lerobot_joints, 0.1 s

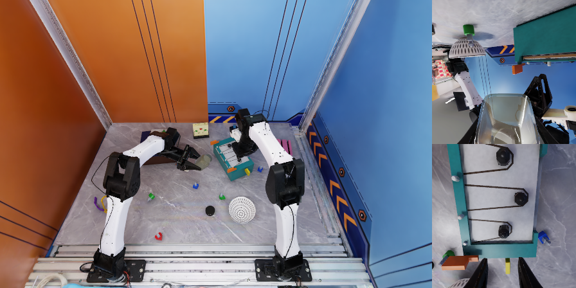R joints 16 123 118 -77 -1 -11, 431 -179 143, 16 6 -99, 44 -90 2, 33. L joints -18 135 110 -61 76 -88, 390 11 134, -28 -92 -26, 95 -31 9, 45. Camera -134 -58 879, 65 0 -76, 0 -100 0
{"right_j1.pos": 16.2, "right_j2.pos": 122.7, "right_j3.pos": 118.3, "right_j4.pos": -76.6, "right_j5.pos": -1.3, "right_j6.pos": -10.6, "right_grip.pos": 36, "left_j1.pos": -17.9, "left_j2.pos": 134.9, "left_j3.pos": 109.9, "left_j4.pos": -61.3, "left_j5.pos": 75.6, "left_j6.pos": -88.4, "left_grip.pos": 49}

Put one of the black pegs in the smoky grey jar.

{"right_j1.pos": 15.9, "right_j2.pos": 124.4, "right_j3.pos": 118.3, "right_j4.pos": -74.3, "right_j5.pos": -2.2, "right_j6.pos": -10.8, "right_grip.pos": 35, "left_j1.pos": -17.9, "left_j2.pos": 134.9, "left_j3.pos": 109.9, "left_j4.pos": -61.3, "left_j5.pos": 75.6, "left_j6.pos": -88.4, "left_grip.pos": 38}
